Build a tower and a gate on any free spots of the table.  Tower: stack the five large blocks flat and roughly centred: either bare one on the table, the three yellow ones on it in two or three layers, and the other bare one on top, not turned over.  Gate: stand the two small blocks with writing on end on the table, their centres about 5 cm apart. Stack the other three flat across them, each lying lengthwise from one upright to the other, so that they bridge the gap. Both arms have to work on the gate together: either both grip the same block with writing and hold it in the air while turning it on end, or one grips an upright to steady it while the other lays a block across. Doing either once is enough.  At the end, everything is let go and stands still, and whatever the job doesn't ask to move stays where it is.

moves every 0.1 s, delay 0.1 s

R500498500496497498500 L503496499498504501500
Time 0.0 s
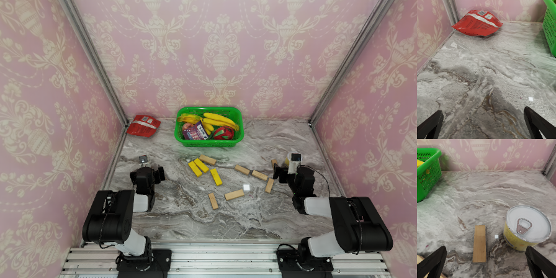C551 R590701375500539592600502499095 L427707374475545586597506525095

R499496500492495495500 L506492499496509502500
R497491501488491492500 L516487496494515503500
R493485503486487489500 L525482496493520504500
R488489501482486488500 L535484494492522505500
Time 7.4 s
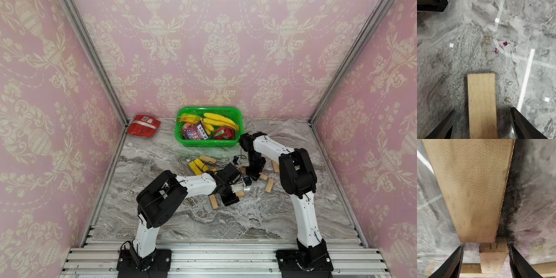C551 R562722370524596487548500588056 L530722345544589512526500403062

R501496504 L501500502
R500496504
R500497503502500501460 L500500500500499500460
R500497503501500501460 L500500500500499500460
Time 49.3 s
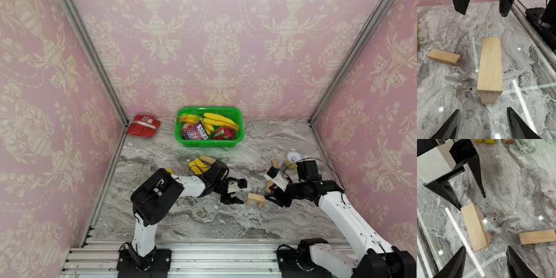C551 R561693335443577527559516579051 L538709339584553488486501401054

R513497520489526494500 L460491521499496507489
R510496517493520496500 L472492514500498505493
R510496518494520496500 L473490516501499504488
R509496518494521496500 L472488519501498504489
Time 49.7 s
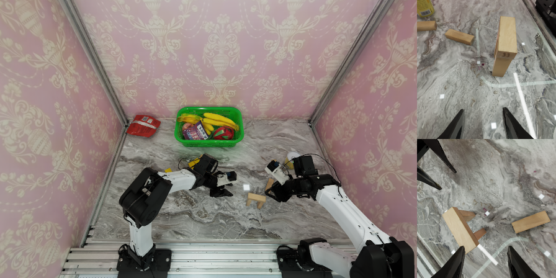C551 R564694339453584528575521562052 L526708345580559492492498400040

R507495516496517497500 L477487519502498502494
R508496518496518496500 L473486522502498503489
R509497518495519496500 L472488521502498504489
R507495517496516496500 L477489518502499503493
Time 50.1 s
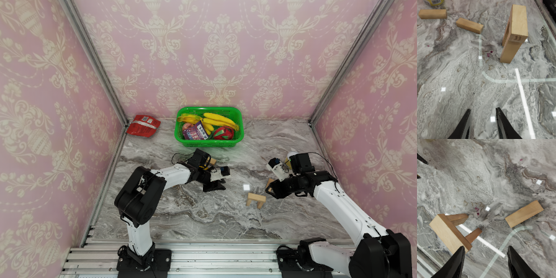C551 R566696341462588527585522547052 L518707351578563495496497400025

R508496518496518496500 L472490520502498503488
R508497517495520495500 L470491520502497505489
R507497516496516496500 L475491518502498504494
R508498516496518496500 L472491521502497505490
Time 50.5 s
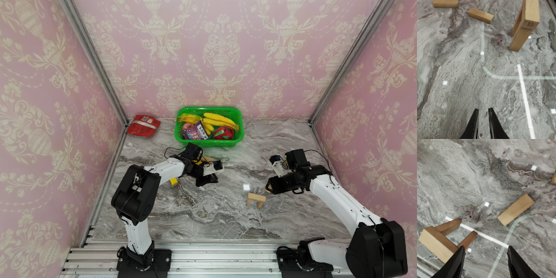C551 R568698344470592525592522532052 L509706357575566498501496400010

R509498517495520496500 L470493522502497505490
R507497515497516496500 L474495519502498505500
R507498516496517496500 L471498521501497506500
R507499516495519495500 L468501521500497507500
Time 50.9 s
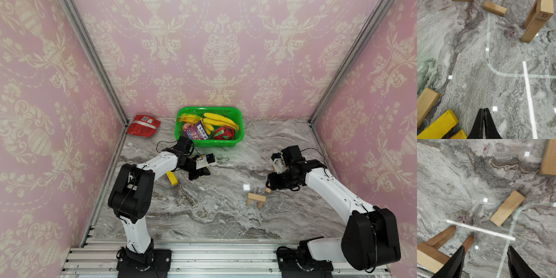C551 R570700347477595521597520515052 L501703364573569503505499400000

R506498515496516496500 L474503518499497506500
R506500515495518495500 L470507520498496506500
R508501514494519495500 L468509520497496507500
R507499513496516496500 L473509517498497506500
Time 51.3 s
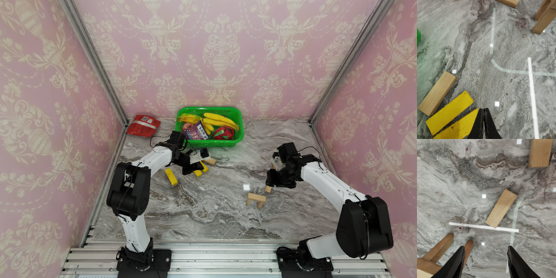C551 R571702350484597516599516499052 L493701370569572507510500401000

R507500514496518495500 L470508520498497507500
R508501513495519495500 L468508521498497507500
R506500513496516495500 L474508518498498506500
R507503512495517495500 L470510519498497506500
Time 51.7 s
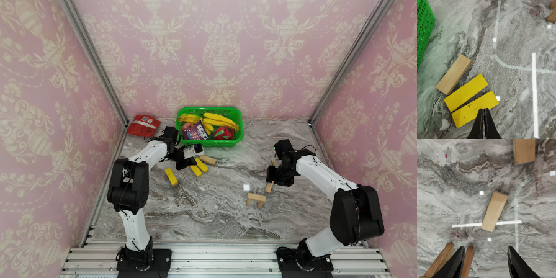C551 R572704352490599511598512482052 L484702377565576510515501401000

R507502510495517495500 L472512517497497506500
R506502511495516495500 L474512517497497506500
R506502509495515495500 L477514516498497506500
R505502506496514495500 L482516513498497505500
